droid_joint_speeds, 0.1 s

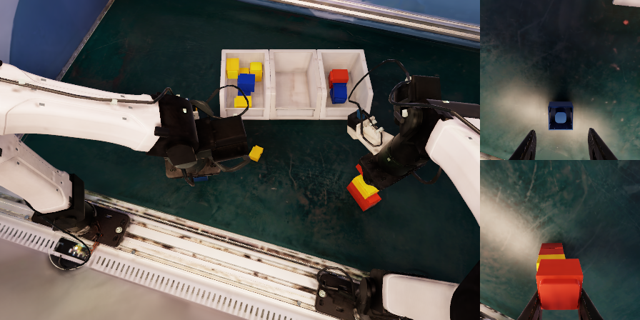R joints 10 79 52 -55 0 -36, 241 -264 93, 11 2 -99, 70 -71 6, 31. L joints -61 90 55 -51 -18 -83, 174 98 71, 31 12 -94, 38 -92 1, 50. Camera -87 -78 699, 42 13 -90, 28 -96 -1

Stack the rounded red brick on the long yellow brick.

[0.02, -0.03, -0.01, 0.02, 0.00, 0.02, 1.00, 0.01, 0.00, 0.01, -0.01, 0.00, 0.00, 0.48]
